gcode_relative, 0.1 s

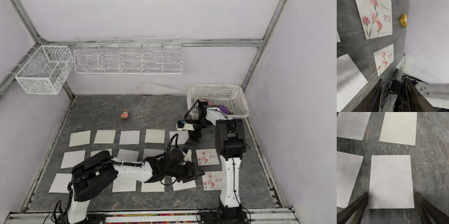R 421 -174 14, -5 57 -82, 100 8 0, 91. L 172 -206 78, -1 -88 -47, 0 -47 88, 46. Camera -109 -56 883, 63 -2 -78, -2 -100 1

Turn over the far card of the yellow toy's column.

T1 G91 G1 X0.0 Y0.0 Z0.0 A0.0 B0.0 C0.0 S91.2
T2 G91 G1 X1.3 Y3.9 Z1.4 A-0.2 B-0.7 C-0.3 S48.6
